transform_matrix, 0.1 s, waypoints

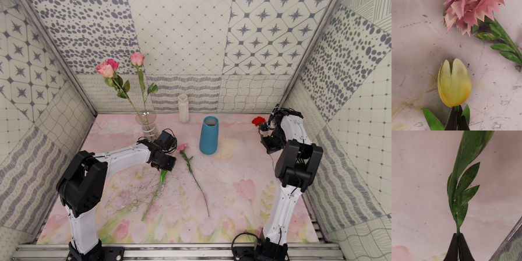R 426 -434 58, -4 1 -100, 20 -98 -1, 4. L 364 68 23, 23 -16 -96, -37 -93 7, 3. Camera -46 -60 800, 63 0 -77, 0 -100 1
right matrix: 0.979 0.199 -0.035 0.426 0.200 -0.980 0.008 -0.434 -0.033 -0.015 -0.999 0.058; gripper: 0.004
left matrix: 0.899 -0.371 0.232 0.364 -0.340 -0.926 -0.164 0.068 0.276 0.069 -0.959 0.023; gripper: 0.003

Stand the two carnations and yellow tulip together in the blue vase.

right matrix: 0.981 0.195 0.000 0.430 0.195 -0.981 -0.001 -0.430 0.000 0.001 -1.000 0.073; gripper: 0.000
left matrix: 0.886 -0.375 0.272 0.361 -0.336 -0.924 -0.181 0.073 0.320 0.069 -0.945 0.061; gripper: 0.000
